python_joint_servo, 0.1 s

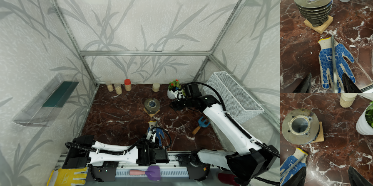R joints 17 77 74 -54 -9 -12, 320 -190 229, 48 29 -83, 50 -86 -1, 70. L joints -88 88 58 -41 -48 -64, 125 -12 140, 73 -22 -65, -29 -96 -1, 49. Camera -50 61 798, 64 0 -77, -1 -100 0
right.servo_j([0.289, 1.339, 1.289, -0.941, -0.150, -0.210])
right.gripper.move(0.070)
left.servo_j([-1.538, 1.533, 1.014, -0.707, -0.830, -1.111])
left.gripper.move(0.049)

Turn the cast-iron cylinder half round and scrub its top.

finish()
